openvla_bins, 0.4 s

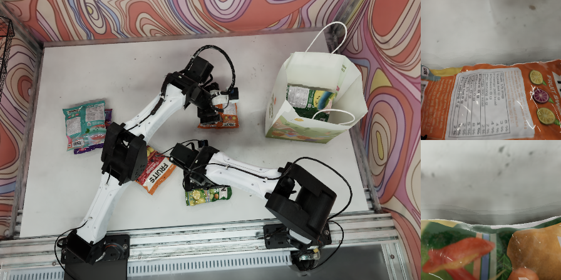R -9 135 872, 0 32 95, 99 -11 3, 88. L 33 -105 949, 56 25 79, 3 95 -32, 88. Camera 890, 0 -31 -95

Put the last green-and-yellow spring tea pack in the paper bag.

128 128 128 128 128 127 225 129 126 128 129 128 127 225
